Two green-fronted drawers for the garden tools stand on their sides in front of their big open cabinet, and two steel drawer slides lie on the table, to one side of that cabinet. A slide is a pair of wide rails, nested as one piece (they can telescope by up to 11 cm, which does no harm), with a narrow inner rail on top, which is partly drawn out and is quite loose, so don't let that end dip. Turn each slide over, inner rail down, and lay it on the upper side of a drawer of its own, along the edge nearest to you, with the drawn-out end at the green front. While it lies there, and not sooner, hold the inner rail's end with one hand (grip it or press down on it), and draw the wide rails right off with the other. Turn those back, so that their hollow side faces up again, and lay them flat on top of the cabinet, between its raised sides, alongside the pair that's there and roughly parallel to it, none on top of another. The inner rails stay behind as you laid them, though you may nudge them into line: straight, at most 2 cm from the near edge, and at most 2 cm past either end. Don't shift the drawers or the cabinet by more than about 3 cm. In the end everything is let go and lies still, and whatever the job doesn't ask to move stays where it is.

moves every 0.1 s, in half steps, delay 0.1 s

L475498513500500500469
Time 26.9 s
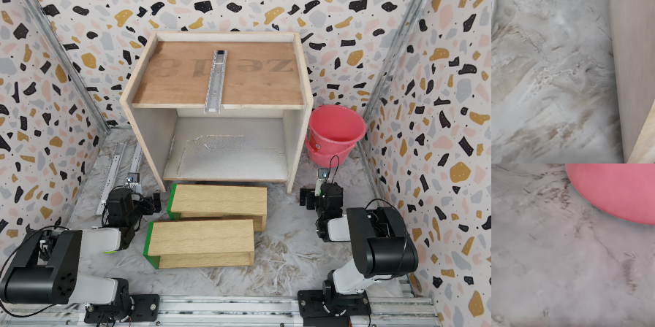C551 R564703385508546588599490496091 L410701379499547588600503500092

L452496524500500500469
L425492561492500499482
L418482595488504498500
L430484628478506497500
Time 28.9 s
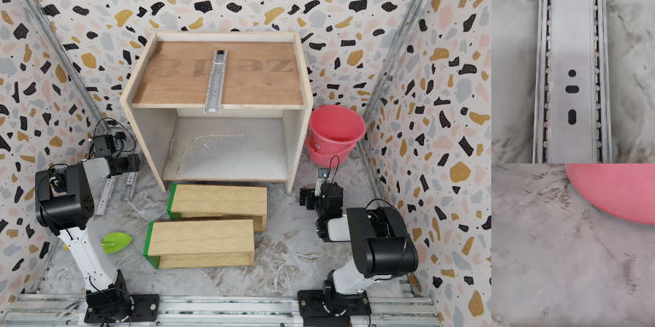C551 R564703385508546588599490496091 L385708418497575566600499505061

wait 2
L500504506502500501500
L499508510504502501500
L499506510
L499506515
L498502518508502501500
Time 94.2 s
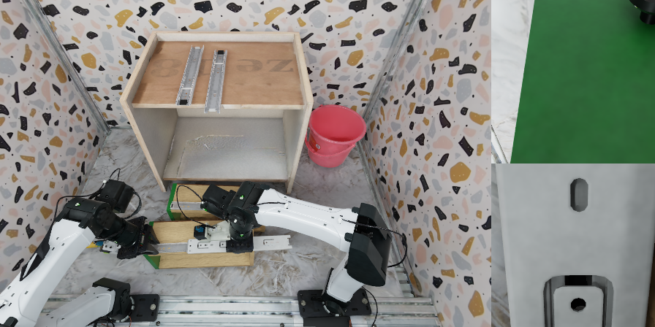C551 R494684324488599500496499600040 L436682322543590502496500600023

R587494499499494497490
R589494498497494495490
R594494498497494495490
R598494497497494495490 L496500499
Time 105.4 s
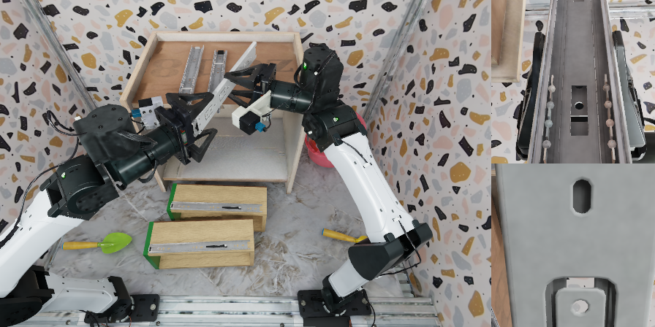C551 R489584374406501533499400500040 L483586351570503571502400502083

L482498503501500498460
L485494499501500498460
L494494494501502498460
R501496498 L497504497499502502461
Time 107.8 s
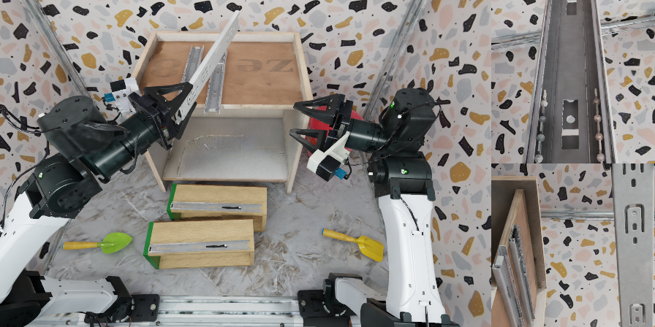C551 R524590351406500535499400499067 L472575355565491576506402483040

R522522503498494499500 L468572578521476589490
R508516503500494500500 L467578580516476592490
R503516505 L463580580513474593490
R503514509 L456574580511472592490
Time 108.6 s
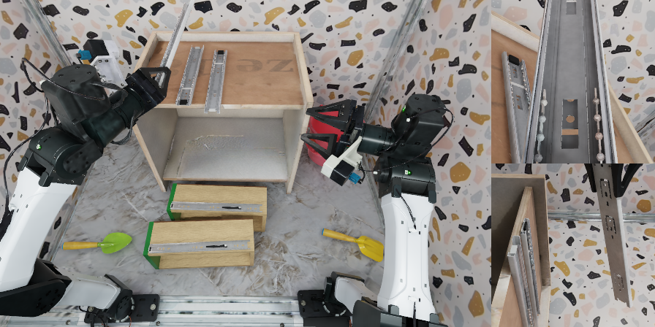C551 R529592351405500532499400498067 L454581377537506593575439474040

R500504506 L441562582502464587490
R501504504 L442560580499464584490
R501502503 L451562578497468573490
L459560579494474561490
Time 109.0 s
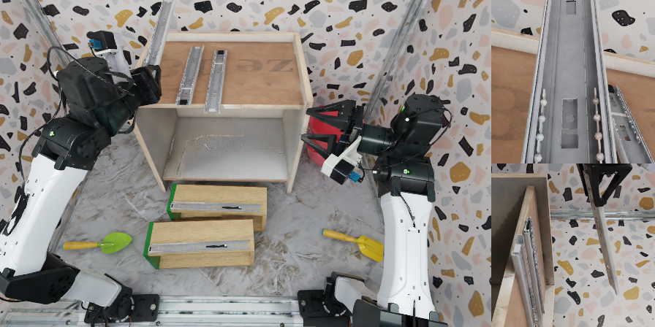C551 R529593352405500532500400500067 L444585388516510598596474487040

L474570571490482543490
L486584567484490528490
L499606554474496521490
L505624548467500516490
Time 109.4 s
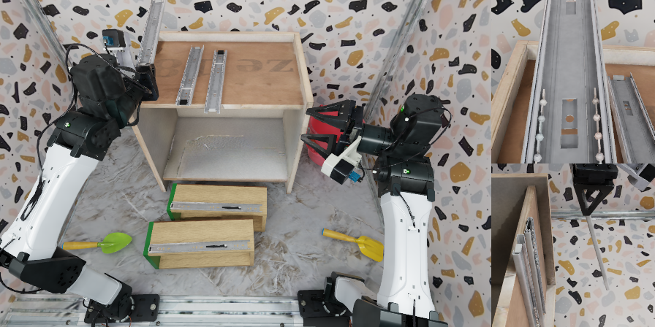C551 R529593352405500532500400500067 L439590397504512599600492497040

L511628535461502515490
L512628527460502512490
L513618519461502510490
L510614514461502510490
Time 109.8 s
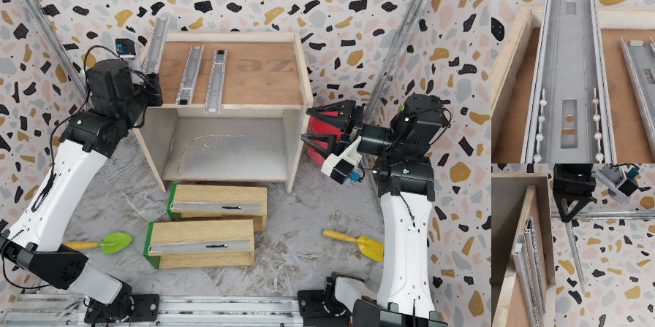C551 R529593352405500532500400500067 L438599401502520598600497498040

L509600511467502510490
L507586511470502507490
L508576509475502506490
L506570508477502505490
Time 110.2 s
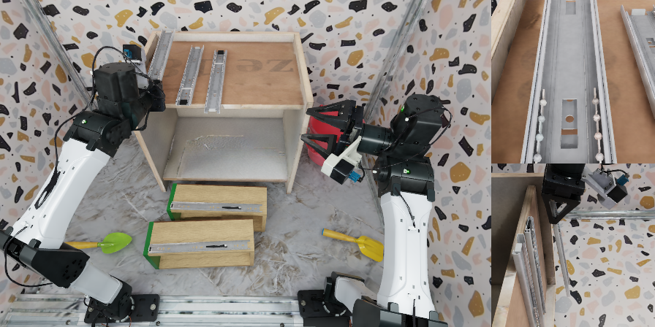C551 R529593352405500532500400500067 L439604401503526596600499497040

L506566508480500504490
L506566508480500504490
L506558506480500504490
L504542506484500503490
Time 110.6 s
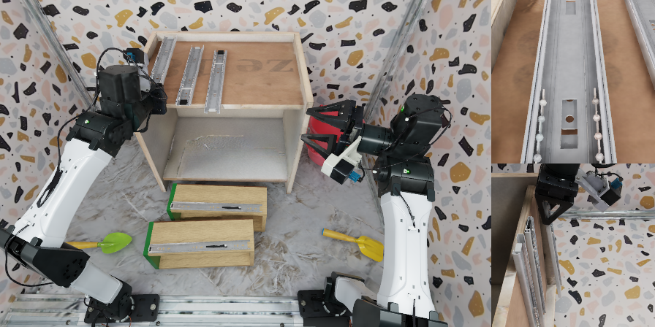C551 R529593352405500532500400500067 L439608402503531595600500497040

L502522501491500501490
L501506498
L501506498
L501506498
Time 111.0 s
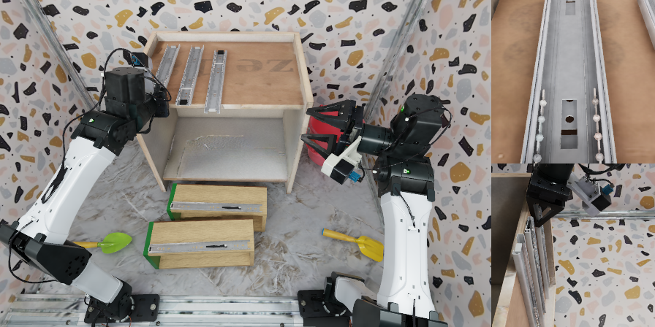C551 R529593352405500532500400500067 L439611402502534594600500497040

L501506498
L501504498
L501504498
L501504498
L501504498
L501504498
L500504500
hold
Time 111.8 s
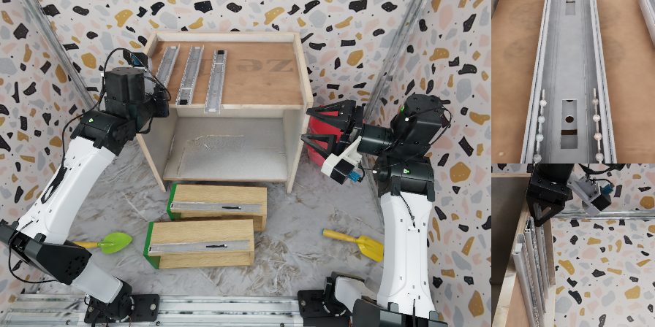C551 R529593352405500532500400500067 L439611402502535594600500498040

hold
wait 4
L500504500500500500515
L500502500500500500515
L502502501500500500514
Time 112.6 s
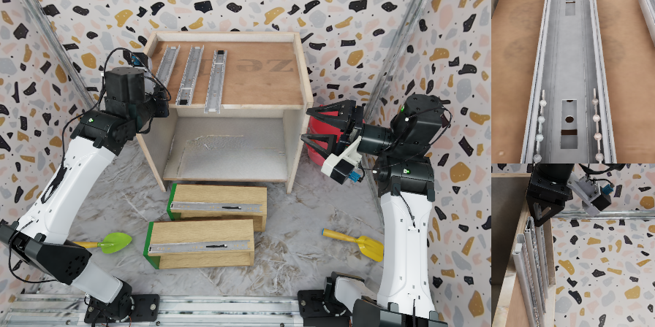C551 R529593352405500532500400500067 L439611402502535594600500498046

L502502501
L499484491504498499500
L494464481509498499500
L491448459509496499500
L485434438511494499500
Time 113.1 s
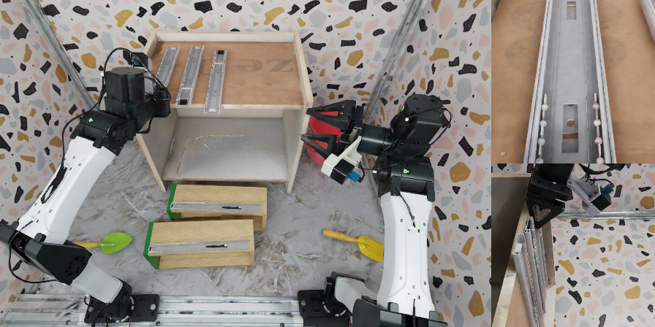C551 R529593352405500532500400500067 L439611402502535594600501498053

L484424398511494499500
L477418366511492497500
L475422353512492496500
L475430355512492496500
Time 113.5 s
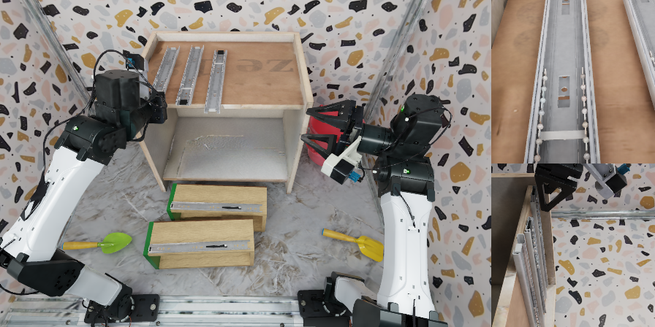C551 R529593352405500532500400501067 L440604388502534594600503497053

L480450390508492494500
L487468426506494496500
L485484463504492495500
L487492483501492496500
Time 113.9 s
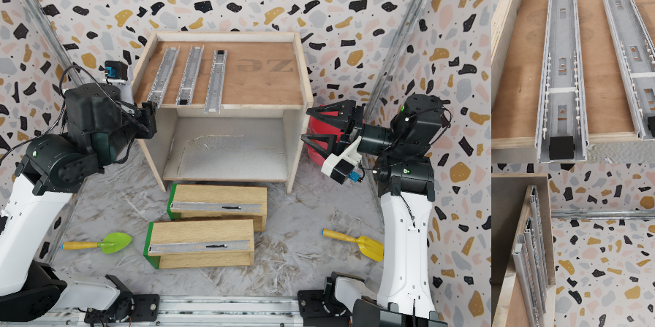C551 R529593352405500532500400501067 L440597371504530595600503495053

L485490489502494494500
L487486489504494493500
L491482491507496492500
L490480492507496492500
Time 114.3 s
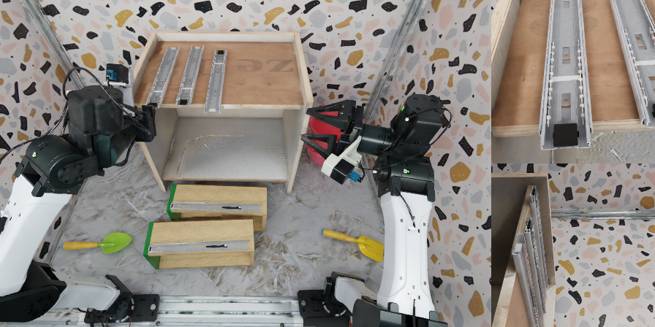C551 R529593352405500532500400501067 L440598371502532595600505496053

L492482491507496492500
L494484494506498494500
L495486496504498495500
L498490499
